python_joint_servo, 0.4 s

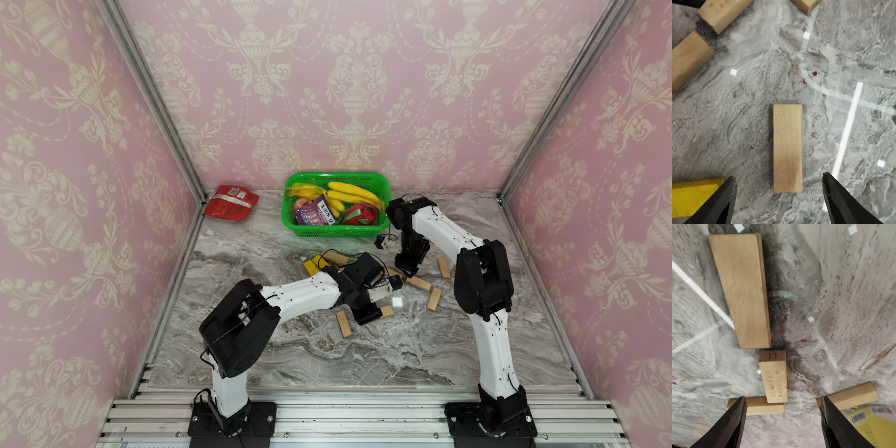R joints 22 130 111 -78 8 -36, 389 -172 61, -8 -19 -98, 86 -52 3, 56. L joints -48 107 71 -28 10 22, 265 -40 63, 16 -44 -89, -95 -30 -2, 62. Camera -109 58 897, 62 0 -78, 0 -100 0
right.servo_j([0.389, 2.277, 1.944, -1.361, 0.147, -0.634])
right.gripper.move(0.056)
left.servo_j([-0.842, 1.870, 1.233, -0.482, 0.172, 0.380])
left.gripper.move(0.062)

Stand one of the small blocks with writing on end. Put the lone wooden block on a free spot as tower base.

right.servo_j([0.395, 2.297, 1.922, -1.384, 0.156, -0.648])
left.servo_j([-0.844, 1.891, 1.225, -0.452, 0.198, 0.389])
